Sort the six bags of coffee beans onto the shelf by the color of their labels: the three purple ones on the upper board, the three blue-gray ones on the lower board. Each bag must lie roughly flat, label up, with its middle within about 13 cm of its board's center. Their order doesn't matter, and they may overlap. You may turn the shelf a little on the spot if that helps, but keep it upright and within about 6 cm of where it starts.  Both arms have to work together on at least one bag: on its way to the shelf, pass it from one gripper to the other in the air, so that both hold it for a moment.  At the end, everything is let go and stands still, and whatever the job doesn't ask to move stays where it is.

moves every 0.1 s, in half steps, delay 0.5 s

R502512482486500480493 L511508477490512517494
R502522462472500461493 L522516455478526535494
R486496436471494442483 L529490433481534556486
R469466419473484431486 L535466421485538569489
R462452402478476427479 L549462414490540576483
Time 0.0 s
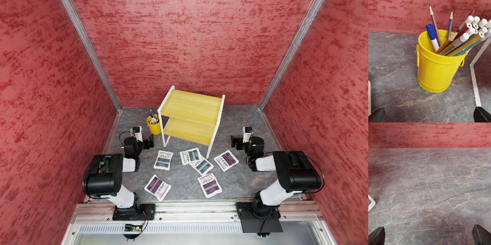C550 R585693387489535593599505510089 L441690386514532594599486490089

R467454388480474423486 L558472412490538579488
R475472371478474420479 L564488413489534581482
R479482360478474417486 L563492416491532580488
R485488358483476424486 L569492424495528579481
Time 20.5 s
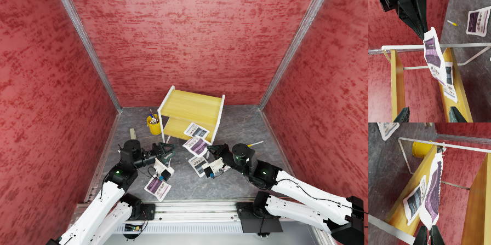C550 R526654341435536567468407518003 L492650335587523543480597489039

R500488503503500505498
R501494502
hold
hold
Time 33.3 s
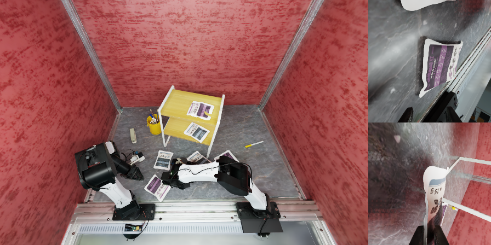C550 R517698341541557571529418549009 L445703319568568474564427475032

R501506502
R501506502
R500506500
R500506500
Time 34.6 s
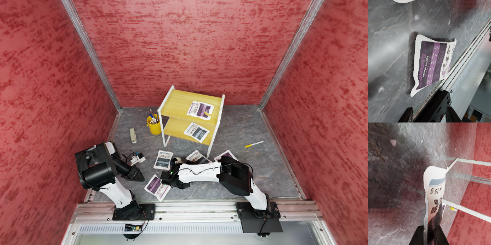C550 R516696340538554575521416550009 L448705317570566471562425478032

R404376561525458514492 L505520507
R407402590528472519492 L506520505
R419412614531482522492 L506520505
R435432637531494527492 L511518505
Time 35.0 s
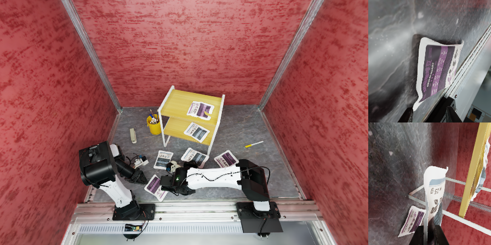C550 R507673336512550586508413549009 L449709317569566471563425478032

R445454644530498528492 L512518504
R461496631521500522492 L517516503
R470534617513498515492 L518516502
R476546588507496510492 L515514504504498502491
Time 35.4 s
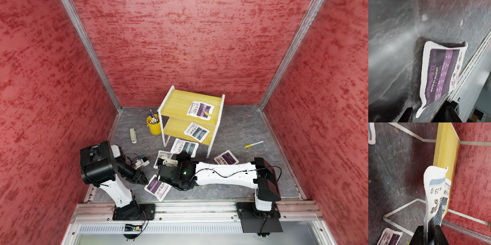C550 R496662348499541591503409541009 L450711316569567471563425477032

R479542567503494510492 L512514506506498501491
R479522547503494515492 L505512511507498503488
R482512537503494515492 L502512513507498503492
R489512530501494512492 L498512514507498503480
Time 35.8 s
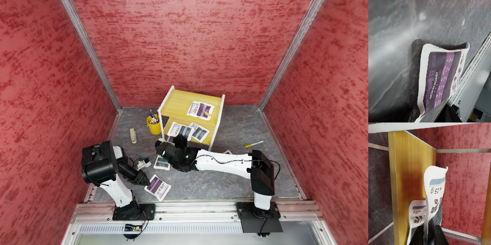C550 R494664368502533594508406533009 L453713315569566470562425478030

R494516526500496507492 L496512512506498501483
R495502523501498509518 L494514512506500501491
R495484523502498513518 L488518514507502503493
R492480520503498515515 L485508513505504497494
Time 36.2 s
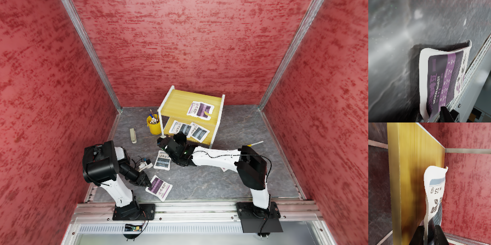C550 R494670374502533594507406533009 L454714315569566471562425479013

R491480519503498515500 L482496513503504490494
R490480517502496513500 L480468514503504490494
R490480517502496513500 L485444513503506490495
R489480515502496513500 L489422508501506492495
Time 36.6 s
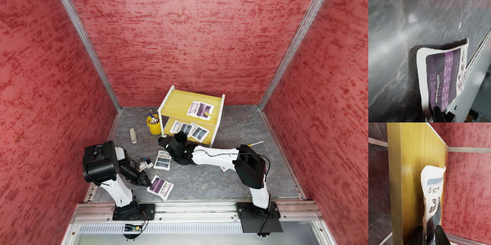C550 R495672376504533594506406533025 L456713314572563471560423481006

R489480515502496513500 L492410506501506492496
R486482512502496513500 L494432502501504494497
R489482508504496512500 L496458498
R488482504504498509500 L498480494
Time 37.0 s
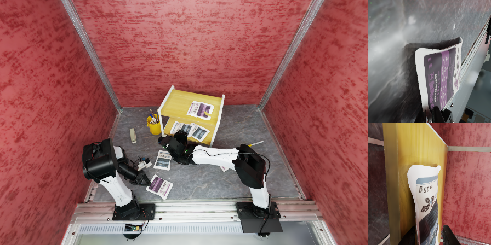C550 R496671376504533594507406533026 L454710316576558471556419482005

R493486500502498506500 L498488497
R497490500 L496492501
R500494500 L496494501
R502494499 L495494503
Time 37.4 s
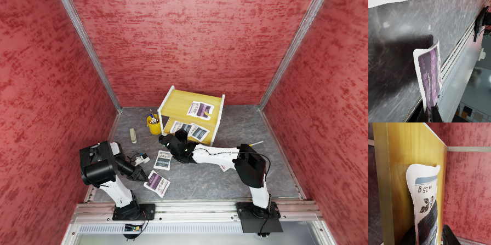C550 R495671378502534594509406533026 L454700317577556470553417482002

R502494499 L495496503
R502494499 L497498502
R502494499
R502496499
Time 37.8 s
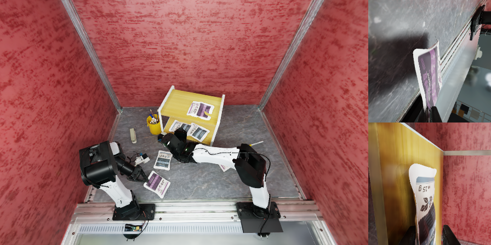C550 R494670379500533594511406533026 L454699316578555469552416483001

R503496498
R503496498
R504496499
R502498499
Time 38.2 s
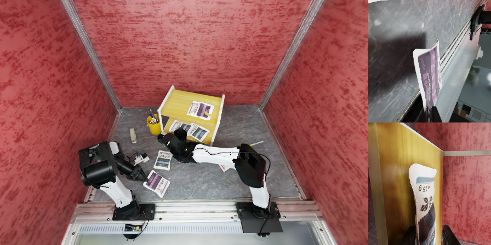C550 R494670379500533594511406533026 L453698316577556469552417481001

R502498499
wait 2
R503500466499500498500
R503502434495498496500
R486510397491474491500 L503496500494496499499
R466524365487446485500 L507490500489490498499
R456558372484424477508 L496474522486472500499
R445576395483412476508 L486460546482456506499
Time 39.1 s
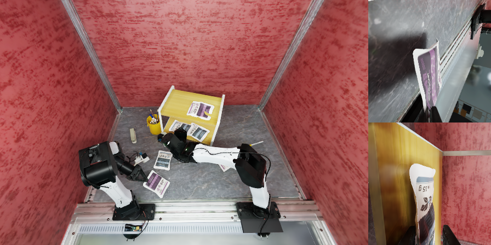C550 R494669378500533594511406533026 L453698316577556469552417481001

R443592423483408476506 L474432577484432512499
R441602434483404476500 L470410592483416514499
R445600443484402477500 L477386585485408513499
R451596451483402480500 L487374575487406509499
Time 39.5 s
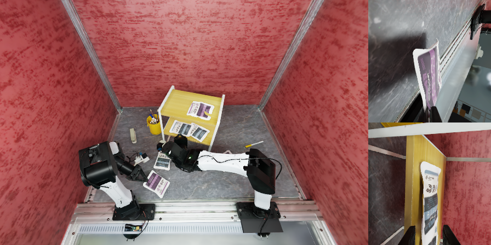C550 R492669360484538591500408539029 L453698316577555469553417484001

R464596459481404479500 L503370559492412506499
R473602458477404477500 L510372552495416503499
R480604465477416477500 L516380540498424504499
R486610470477426477500 L519388531499430506499
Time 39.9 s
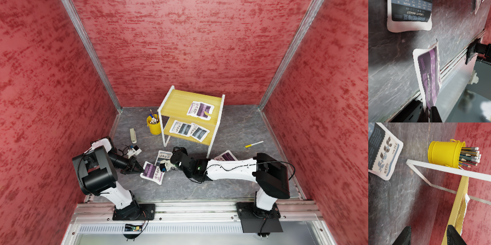C550 R487684349455552572470415542035 L447686330576564496565424505001

R485588486483448483500 L522392528502434503499
R485560503489468491500 L522396528506436501499
R487540499491480494500 L520398532510436500499
R494538492491486494500 L518398536514436500499
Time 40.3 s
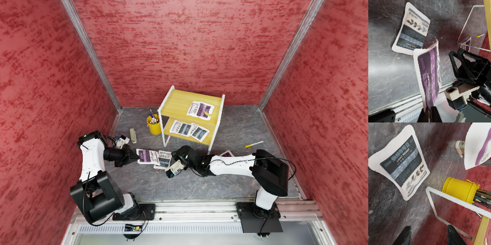C550 R484695348435563543446423533035 L447663336563572529564430532001

R500544486493490493500 L519394541519436499499
R502548486491492491500 L518388546525434497499
R504548488491492491500 L520386549528436495499
R502548486491494491500 L523384553533436491499
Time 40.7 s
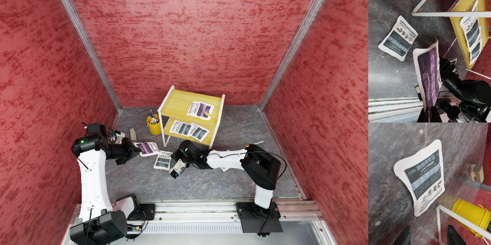C550 R482698350432566532440425527035 L454647335551573545557431545001

R504542488493494493500 L531378557540436487499
R504526492494496495500 L538378564543438482499
R504510495 L566368579551442471499
R503504498 L590358588558444461499
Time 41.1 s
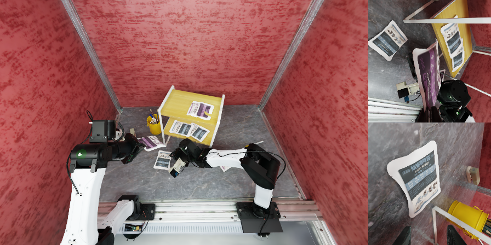C550 R482700349432567530439426526035 L462633333540570559551429549001

R503504500 L607374606565456456499
L610392621568466454499
L590436627560478457499
L581464621555494461499
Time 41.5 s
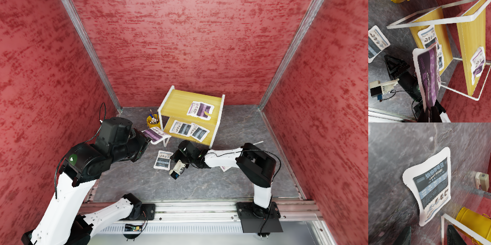C550 R482704348433569526436428527035 L470621335534562571544423546001

L558490620547496466499
L549506617541500471499
L543510599530500476499
L539514583522500482499
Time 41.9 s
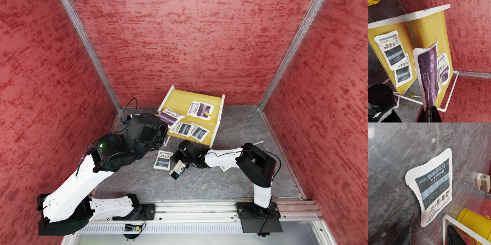C550 R482704347433569526436428527035 L488615351530539587531410530001

L534500562518500484499
L526500550515500487499
L517510537510498493499
L510522532503498498499
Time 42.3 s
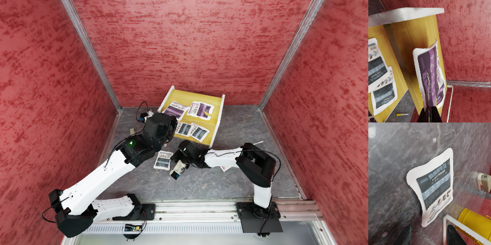C550 R482704347433570526436428527035 L491625365528531591527407524001

L511508526503498498525
L513494525503496498525
L513490522505498497517
L512488516505498497500
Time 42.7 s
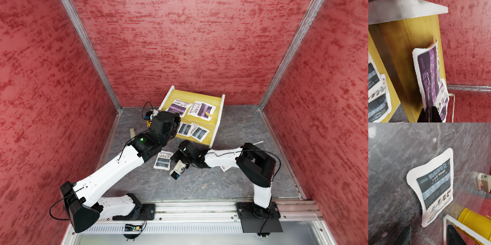C550 R482704347433570526436428527035 L494628372528527592523405521001

L509488516507498495500
L509488516507498495500
L509488516507498495500
L510488515507498495500
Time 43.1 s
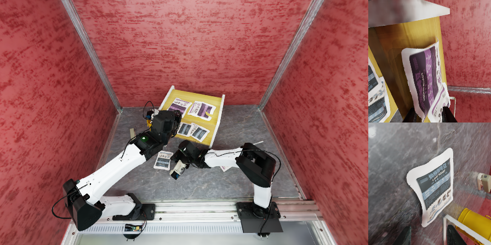C550 R482704347433570526436428527035 L494628374527528592524405522025

L508488514507498495500
L504488509507498495500
L502488506505498497500
L500488503
L498488501
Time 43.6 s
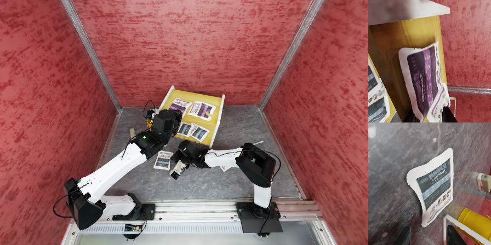C550 R482704347433570526436428527035 L495628375527528592523405522025

L498490501
L500490500
L500492500
L499494498
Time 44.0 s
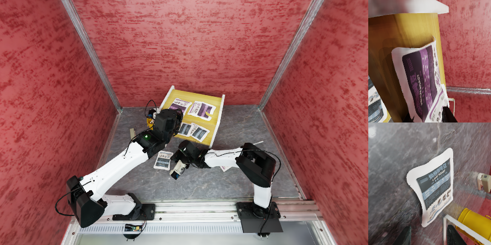C550 R482704347433570526436428527035 L495628375527527592523405521025

L499496498
L500496497
L500496497
hold
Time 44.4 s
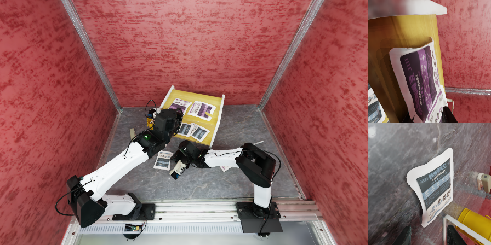C550 R482704347433570526436428527035 L495628376527526593522405520025

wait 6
R487516506 L481506469496498512500
R475532513501498502500 L464514442495496523500
R475536513 L457516412495510548500
R480530509 L459526397495526570500
R483508507503498505500 L461548415494534585505
R480496507505498507500 L466566435494538595505
R480494507505498507500 L465576458493540598505
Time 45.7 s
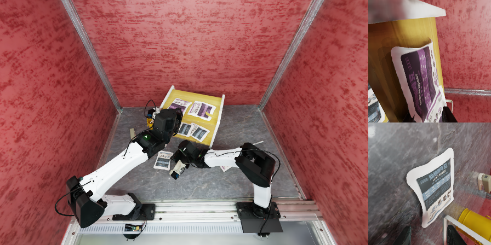C550 R481706348434570525435429528035 L494626373525526593524405520025

R483500504503498505500 L462576468492540596500
R487504502 L454570474494540595500
R487506502 L449564477496540591500
R482504503 L447558481496542591500
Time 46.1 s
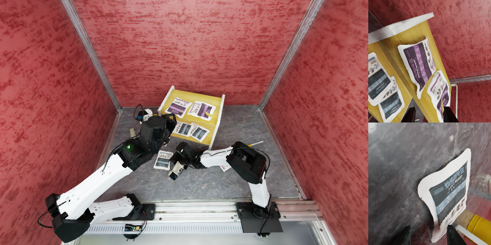C550 R480712349434571525434430528035 L487622359528529591551415511029

R480506502 L448556485498542590500
R476508505 L449556490498542590500
R473508504 L448554493498542587500
R473510504 L443552496498540587500
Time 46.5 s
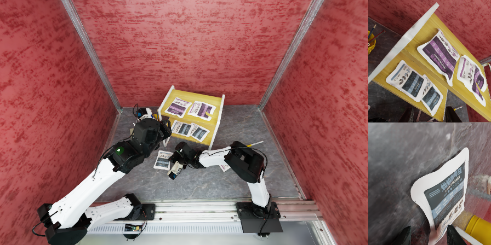C550 R478713350434570525435429528035 L479628356527541587583444501032

R475510503 L444554501498540587500
R489508498500500500465 L443552506501540588500
R497506492501500504465 L445552512503540586500
R505500489503500510486 L442554514503538586500
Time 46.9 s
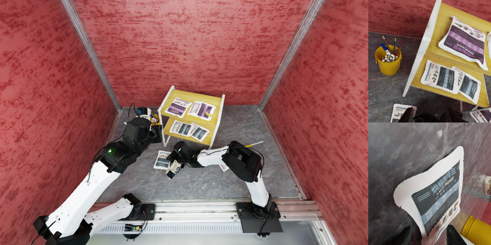C550 R474712352432569526437427527035 L469632355521549584597481487032

R508496487505500514500 L443550516503540586500
R508482487504500517500 L441546520503538586500
R507466485504500517500 L442544522505540587500
R510444486502500513496 L440544523505540587500
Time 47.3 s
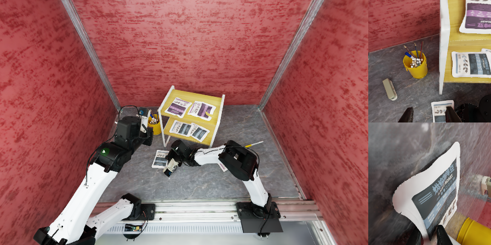C550 R471712355431567527438426526006 L457636357511553584594522474032

R510424483503498510496 L439542524505540587500
R508412484501498509496 L439540524504538585500
R510410483501498509496 L439540524505536583500
R510436483499498506497 L443540521502532572500
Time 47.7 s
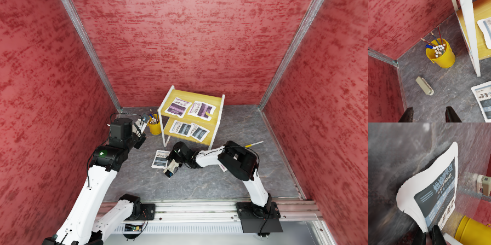C550 R472713354428563529442422524006 L445641359499554584573558463032

R507462483 L449540519502528562500
R506482484 L461540511497518541500
R504484485 L468548503493508525500
R502482486 L486536500494506509500
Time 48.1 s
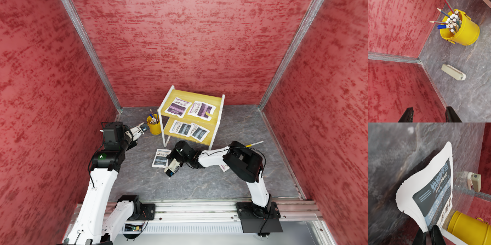C550 R473704353426560530445420523005 L432648361487551585538582456032

R502480489 L498530501495506503500
R501480492 L507522503496506498500
R499486496 L508524501498506497500
R499496498 L508524501497506495500
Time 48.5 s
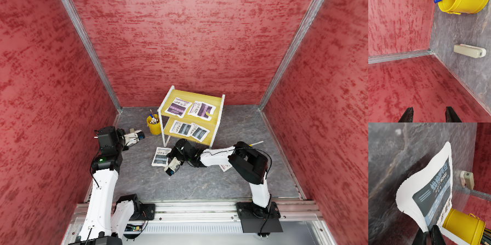C550 R474702353426560530444420523005 L421653362479549585512587453032

L508524501497506495500
R500504500 L507520500497504495500
R500504500 L506514501
R500504500 L503508500
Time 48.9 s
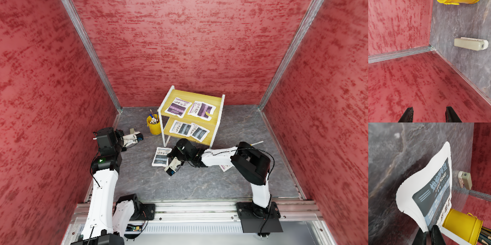C550 R474699352425559530446419523005 L420654362478548585510588453032

L501504502
hold
hold
hold
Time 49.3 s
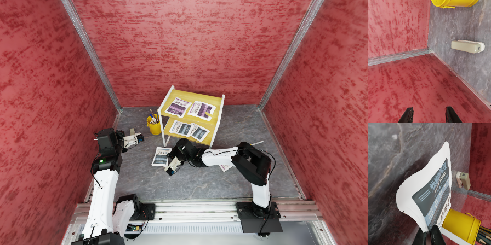C550 R474699352425559529446419523004 L421656362481550585510587452032

hold
R526490501500526493497
R553478502498554484497
R574430487506578484497
R580382470514590488497
R581360469518594494497
R587368480519596496497
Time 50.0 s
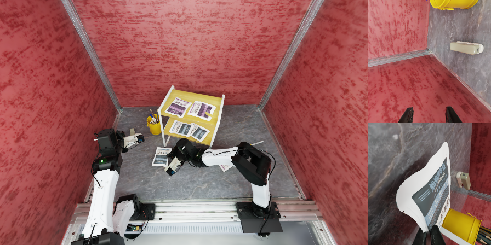C550 R476699352427561533446420527004 L422657362481550585510587451032

R588386504520598498497
R591402514520596498497
R595418526519594499497
R593428534517592500497
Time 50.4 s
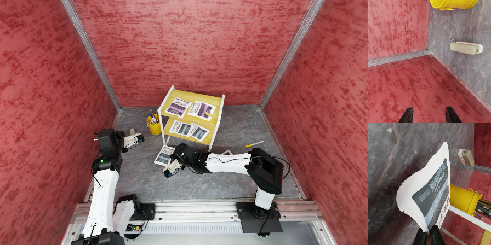C550 R483682344445560558455420541004 L422657362481550585511587452032

R591452548516590501497
R589474557513588498497
R585484575512586499497
R580480593511584502497
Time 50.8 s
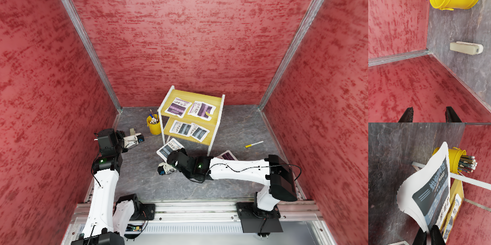C550 R490667344468555577475417549004 L422657362481550585511587452032

R560498609510568507497
R541516613510550510497
R529536590506526501497
R515542570507510495497
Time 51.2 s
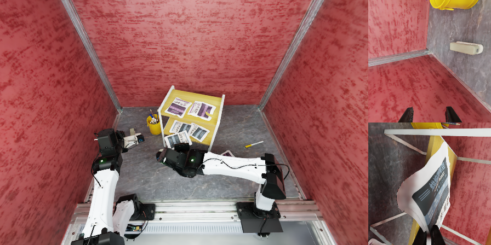C550 R497660351498552586501414552004 L421657362481550585511587452032

R508536546504502492497
R509534533503500490497
R507522524502500489497
R511522519501500487497
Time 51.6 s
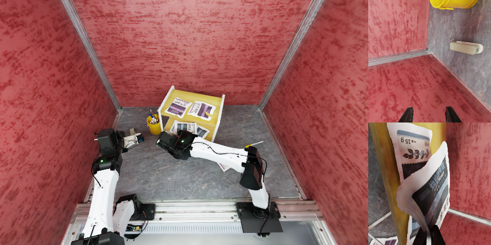C550 R505661369520551583523415547004 L421657362481550585511587452032

R518506519501502487523
R520496518502504489523
R518494514502504489517
R513494511501502492500
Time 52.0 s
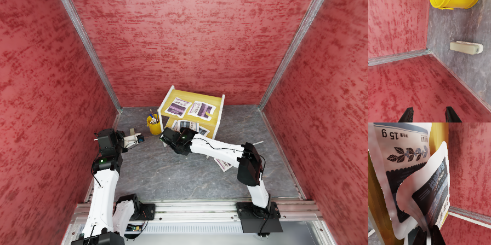C550 R506666374521551584523414546004 L421657362481550585511587452032

R510494507501502492500
R507494507501502492500
R507494507501502492500
R507494507501502492500
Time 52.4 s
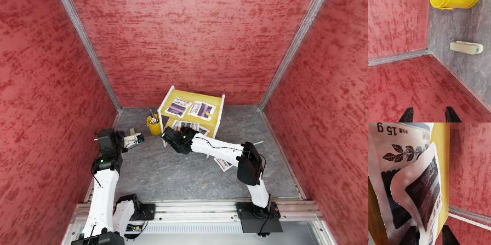C550 R507667376523550583522414546026 L421657362481550585511587452032

R507496507501502492500
R508500504501500492500
R507504503501500492500
R504504502503500493500
R503506500
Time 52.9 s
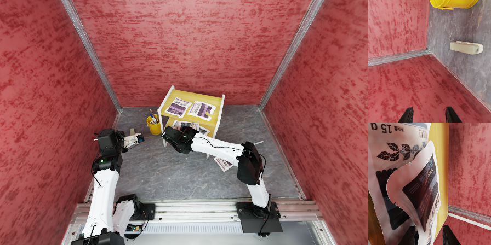C550 R508666376523550583523414546026 L421657362481550585511587452032

R503506500
R500506500
R500504500
hold
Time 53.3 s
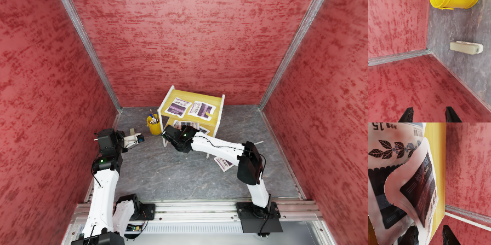C550 R508665377524549584520413545026 L421657362481550585511587452032

hold
hold
hold
hold
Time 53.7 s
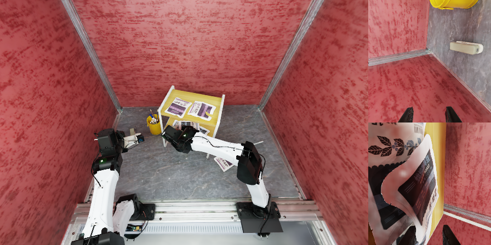C550 R509666377525548584519413545026 L421657362481550585511587452032

R505494469500506500500
R512488440502512499500
R512492403505514507500
R501494374506510515500
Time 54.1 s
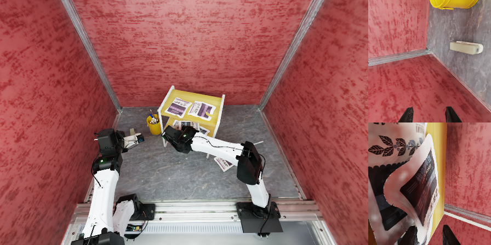C550 R509666377525548584519413545026 L421657362481550585511587452032

R525522369501510519507
R564540379496514522507
R597544405495520523506
R602542423494522529500
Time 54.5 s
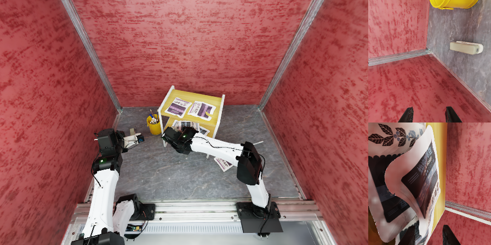C550 R509666370528548583521412543026 L421657362481550585511587452032

R599552435492524527500
R596566439490524524500
R591580445488524518500
R590586454486526515500
